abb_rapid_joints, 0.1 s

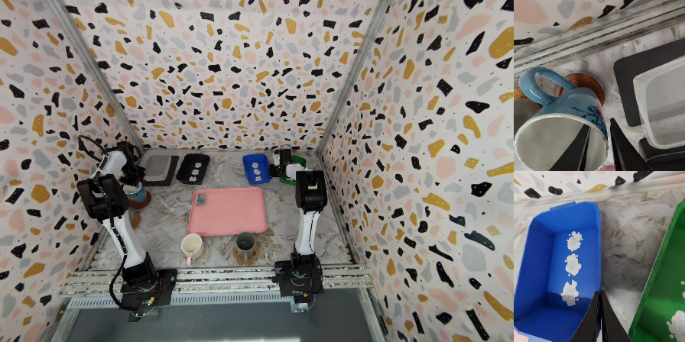R joints 1 119 79 -14 -15 5, 510 -252 54, 57 27 -77, 11 -96 -26, 4. L joints 15 124 108 -68 -7 -54, 423 446 95, 9 14 -99, 94 -34 4, 25. Camera -180 -62 891, 64 -9 -76, -8 -100 5
T_ROB_R: MoveAbsJ [1.1,118.9,78.7,-14.3,-15.2,4.9], vmax, fine, tool0;
T_ROB_R: g_MoveTo 4.2;
T_ROB_L: MoveAbsJ [15.1,124.5,108.3,-67.9,-7.5,-54.4], vmax, fine, tool0;
T_ROB_L: g_MoveTo 25.5;

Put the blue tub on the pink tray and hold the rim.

T_ROB_R: MoveAbsJ [1.1,117.3,84.6,-21.9,-15.4,4.9], vmax, fine, tool0;
T_ROB_R: g_MoveTo 0.0;
T_ROB_L: MoveAbsJ [14.5,123.8,119.6,-79.7,-6.9,-53.8], vmax, fine, tool0;
T_ROB_L: g_MoveTo 25.7;
